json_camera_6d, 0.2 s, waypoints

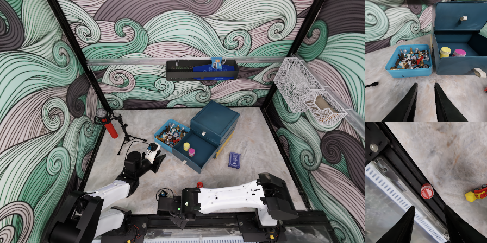R -6 393 700, -12 57 81, 57 -63 52, 56. L -109 170 850, 59 -34 73, 78 47 -42, 32. Camera 871, -1 -65 -76
{"right": {"position": [-0.006, 0.393, 0.700], "rotation": [-0.812, -0.528, 0.250, 0.572, -0.630, 0.525], "gripper": 0.056}, "left": {"position": [-0.109, 0.170, 0.850], "rotation": [0.200, -0.818, -0.539, 0.779, 0.466, -0.418], "gripper": 0.032}}

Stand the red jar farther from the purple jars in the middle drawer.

{"right": {"position": [-0.012, 0.413, 0.724], "rotation": [-0.811, -0.532, 0.244, 0.571, -0.627, 0.531], "gripper": 0.056}, "left": {"position": [-0.109, 0.170, 0.849], "rotation": [0.200, -0.818, -0.539, 0.779, 0.467, -0.419], "gripper": 0.032}}
